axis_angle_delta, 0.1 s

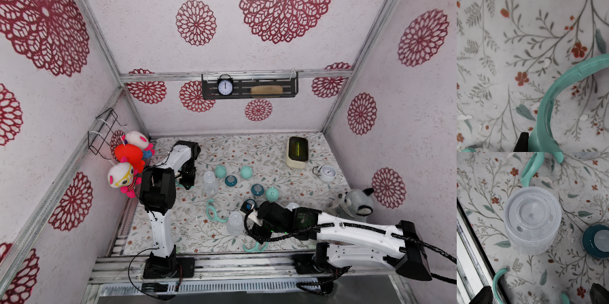R 122 -34 146, 30 52 -80, 87 -49 1, 80. L 334 258 76, -20 17 -97, 98 2 -20, 8. Camera -138 54 895, 64 0 -76, -3 -100 -2

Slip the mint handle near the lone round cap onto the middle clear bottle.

right position: 0.9 2.8 1.8; rotation: 0.91 -0.40 -0.06 7.9; gripper: 8.1
left position: 2.5 0.5 2.6; rotation: -0.33 -0.50 -0.80 26.0; gripper: 0.0
